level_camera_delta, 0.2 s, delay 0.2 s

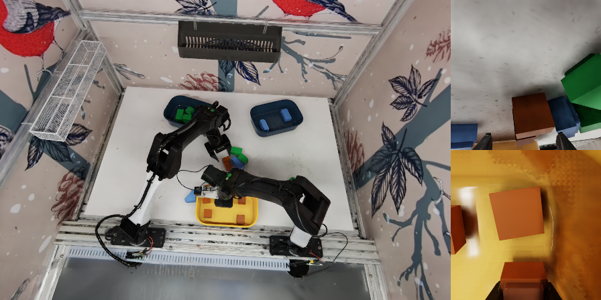R 6 941 286, -14 99 8, 6 -7 100, 31. L 13 932 473, 33 89 -32, 89 -18 42, 50. Camera 978, 2 88 48, 100 -2 0

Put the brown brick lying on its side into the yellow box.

R499507501499501499511 L508521505504500497499
